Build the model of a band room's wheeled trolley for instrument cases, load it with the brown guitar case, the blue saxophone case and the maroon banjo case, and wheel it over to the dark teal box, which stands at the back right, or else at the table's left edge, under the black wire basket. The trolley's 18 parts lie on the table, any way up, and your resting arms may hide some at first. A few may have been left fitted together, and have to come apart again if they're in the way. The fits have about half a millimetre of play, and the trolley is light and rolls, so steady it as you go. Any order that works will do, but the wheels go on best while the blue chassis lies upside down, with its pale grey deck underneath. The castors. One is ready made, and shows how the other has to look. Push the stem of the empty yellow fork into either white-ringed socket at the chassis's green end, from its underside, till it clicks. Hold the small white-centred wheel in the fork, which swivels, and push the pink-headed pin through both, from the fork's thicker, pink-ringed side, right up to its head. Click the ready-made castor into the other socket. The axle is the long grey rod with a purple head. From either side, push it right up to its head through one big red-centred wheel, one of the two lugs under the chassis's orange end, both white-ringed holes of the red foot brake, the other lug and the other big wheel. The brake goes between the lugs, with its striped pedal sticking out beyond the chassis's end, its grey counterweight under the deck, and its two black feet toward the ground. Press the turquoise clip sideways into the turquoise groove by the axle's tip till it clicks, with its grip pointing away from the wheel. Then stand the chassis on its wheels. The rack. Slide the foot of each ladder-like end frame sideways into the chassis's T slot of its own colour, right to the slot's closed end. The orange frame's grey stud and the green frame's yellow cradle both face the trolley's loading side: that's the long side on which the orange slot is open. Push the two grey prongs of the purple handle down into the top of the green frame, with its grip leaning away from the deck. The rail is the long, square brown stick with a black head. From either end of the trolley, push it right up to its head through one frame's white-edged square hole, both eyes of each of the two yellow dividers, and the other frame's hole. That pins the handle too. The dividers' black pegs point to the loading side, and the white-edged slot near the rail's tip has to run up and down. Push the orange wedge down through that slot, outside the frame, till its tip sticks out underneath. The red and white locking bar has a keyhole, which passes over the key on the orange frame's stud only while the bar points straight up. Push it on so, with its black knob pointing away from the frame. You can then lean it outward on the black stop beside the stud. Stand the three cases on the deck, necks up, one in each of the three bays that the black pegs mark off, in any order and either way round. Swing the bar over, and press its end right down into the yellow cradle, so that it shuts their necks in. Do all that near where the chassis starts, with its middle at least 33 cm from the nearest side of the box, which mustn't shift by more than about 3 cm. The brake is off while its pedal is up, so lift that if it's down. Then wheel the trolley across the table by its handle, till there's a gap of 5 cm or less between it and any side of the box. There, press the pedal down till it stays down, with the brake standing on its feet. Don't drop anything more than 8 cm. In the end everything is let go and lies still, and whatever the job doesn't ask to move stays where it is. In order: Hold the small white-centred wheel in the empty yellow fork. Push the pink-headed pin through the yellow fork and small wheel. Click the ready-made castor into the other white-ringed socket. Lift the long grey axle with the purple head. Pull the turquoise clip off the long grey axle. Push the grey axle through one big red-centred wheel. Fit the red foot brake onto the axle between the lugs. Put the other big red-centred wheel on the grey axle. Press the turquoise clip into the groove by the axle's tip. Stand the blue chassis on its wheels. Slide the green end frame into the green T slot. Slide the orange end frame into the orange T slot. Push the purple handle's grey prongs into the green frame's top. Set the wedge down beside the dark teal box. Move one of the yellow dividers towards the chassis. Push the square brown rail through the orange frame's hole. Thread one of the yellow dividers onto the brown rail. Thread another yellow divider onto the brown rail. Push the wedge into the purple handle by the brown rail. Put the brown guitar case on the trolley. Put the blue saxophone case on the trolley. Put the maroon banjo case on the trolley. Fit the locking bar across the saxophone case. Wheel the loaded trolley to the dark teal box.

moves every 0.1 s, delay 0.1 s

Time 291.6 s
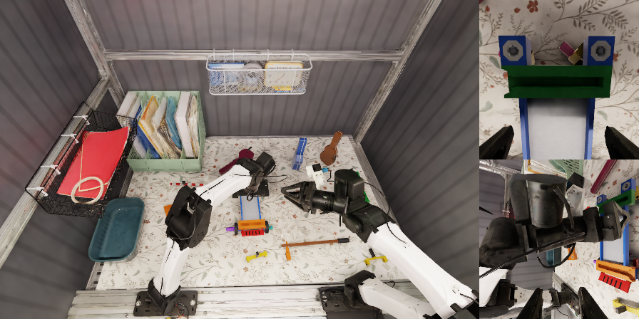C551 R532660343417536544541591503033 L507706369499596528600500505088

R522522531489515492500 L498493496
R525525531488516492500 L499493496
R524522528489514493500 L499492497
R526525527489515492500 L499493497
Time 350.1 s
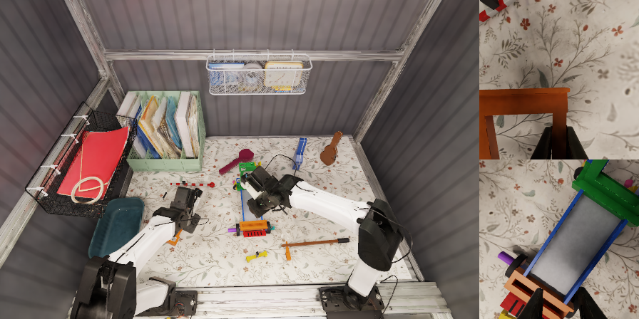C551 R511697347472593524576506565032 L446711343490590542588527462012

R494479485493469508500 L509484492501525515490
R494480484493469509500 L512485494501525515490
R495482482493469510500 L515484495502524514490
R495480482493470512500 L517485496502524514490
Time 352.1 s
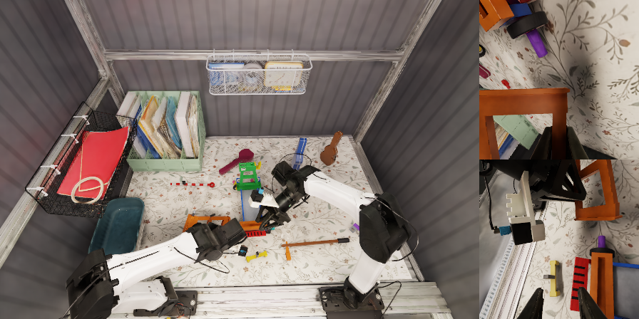C551 R513689327432560458477537590032 L473701321488584553460545420012

R498480495500499507500 L512484492506524514490
R499483495500499506500 L516485494507524513490
R500489496499499504500 L520486496507523513490
R500495497 L525488499507522512490
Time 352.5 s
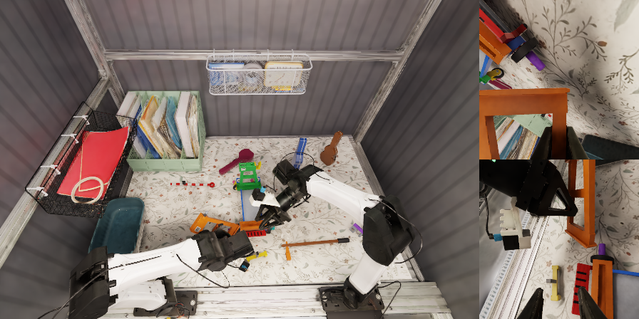C551 R512685326429557458473534590032 L478698318491581558439541432012

L527490501507520511490
L520491503506514507490
L519492504506512506490
R500502501 L518493505506510505490
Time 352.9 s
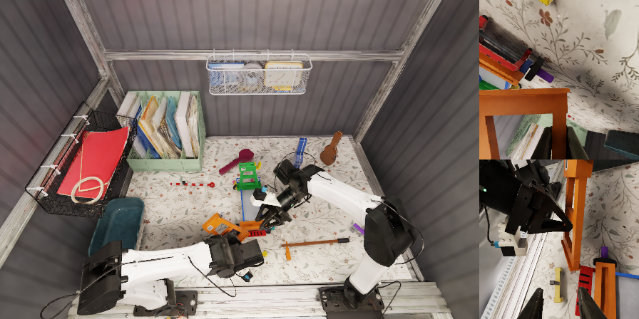C551 R512684325429555457472535590032 L484698316492579561422534447012

R500502501 L521493504506510504490
R500502502 L517493504505508502490
R500502502 L514493504505507501490
R500502502 L513493504505506500490
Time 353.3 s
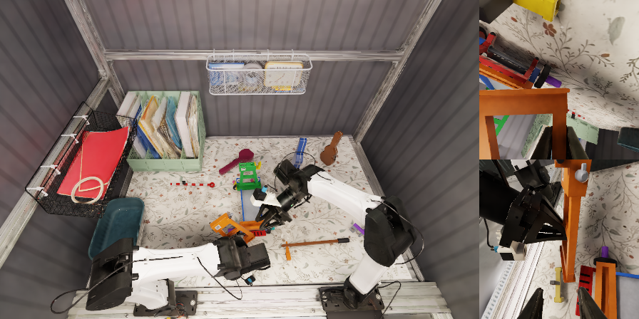C551 R512684325429555456472535589032 L488698316494578563417531454012

R500502501 L514494503504505501490
R500502501 L514495502504505501490
R500502501 L515494502504505501490
R500502501 L512494502504505500490
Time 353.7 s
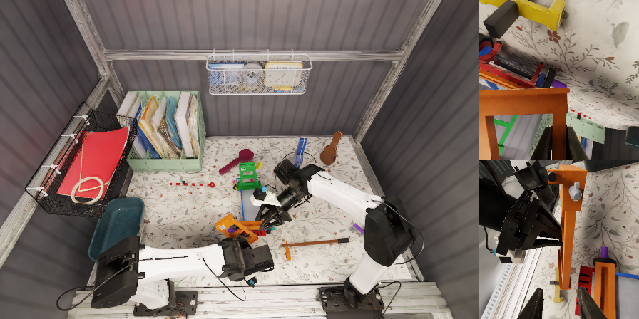C551 R512684325429555457472535590032 L492699316495577564414528459012

L509493503504503499490
L506493504504502499490
L505493504504501499490
L505493504504501498490
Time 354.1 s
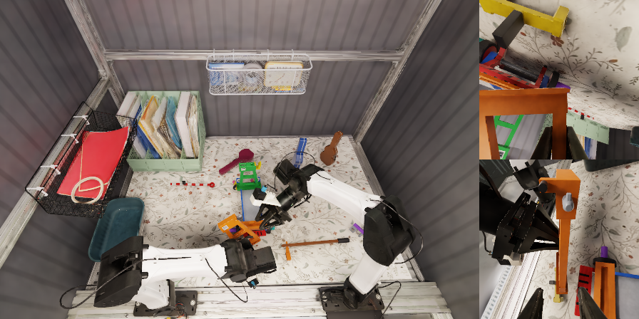C551 R512684325429555456472535589032 L493699316495577564413528460012

L505493504503501498490
L504493503503501498490
L503494502
L502496501
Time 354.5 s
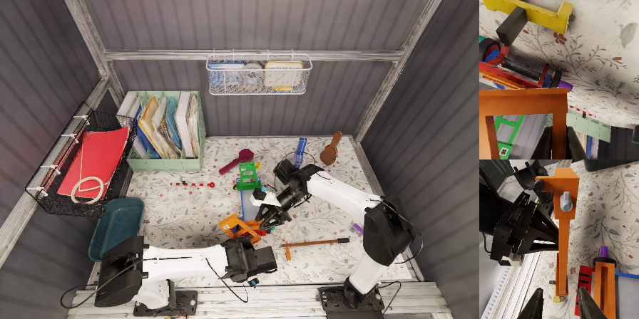C551 R512684325429555456472535589032 L494698316496575566412529462012

L501497501
L500498500
hold
hold
hold
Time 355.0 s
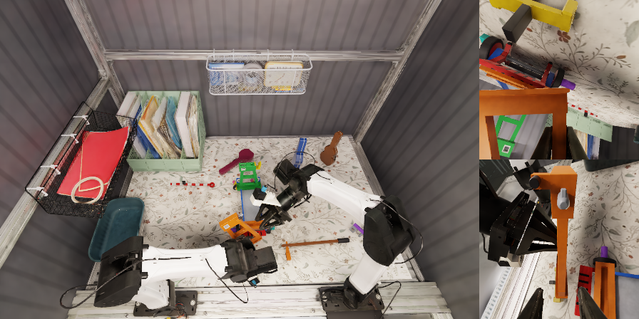C551 R512684325429555456472535589032 L494698317496575567412530462012

hold
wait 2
R495503501501502500500
R489506502503503500500
R486510498502503500500
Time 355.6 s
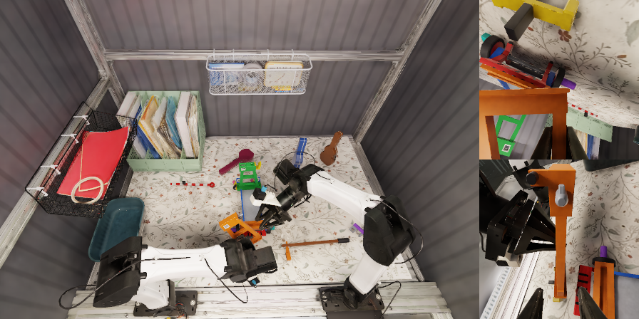C551 R512684326429555457473534590032 L494697317497575567412530462012

R486513493
R489509492
R489506493
R489503495
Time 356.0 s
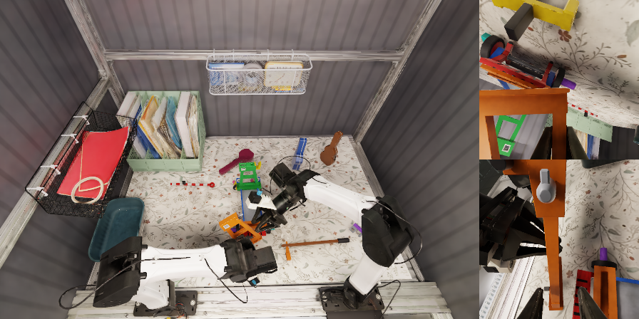C551 R509688325429556459475534590032 L494697317497575567412530462012

R490504493
R491503492
R493503492500500501500
R493503492
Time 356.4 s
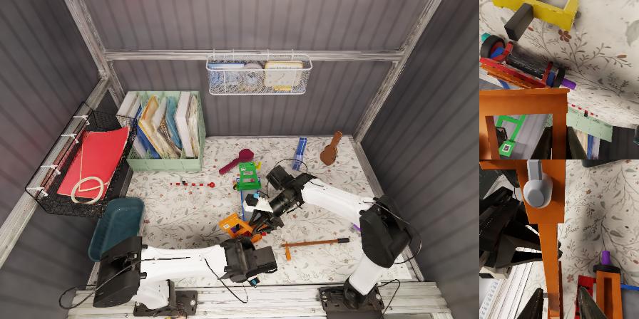C551 R506691323429556459475535590032 L494697317497575567412530462012

R494503491
R495503492
R497500494
R497498496
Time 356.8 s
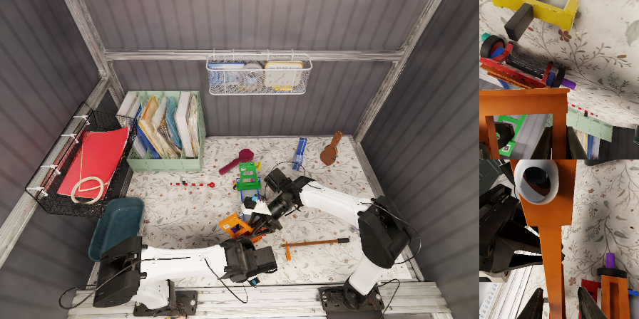C551 R505692322429556458475535590032 L494697317497575567412530462012

R498498496
R499498496
R499498496
R499497496
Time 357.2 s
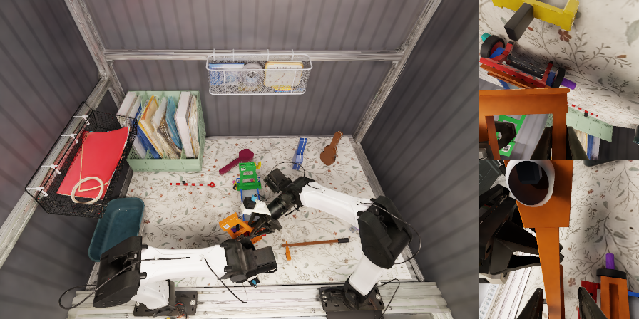C551 R505692322429556458475535590032 L494697317497575567412530462012

R499496498
R499496499
R500498500
hold
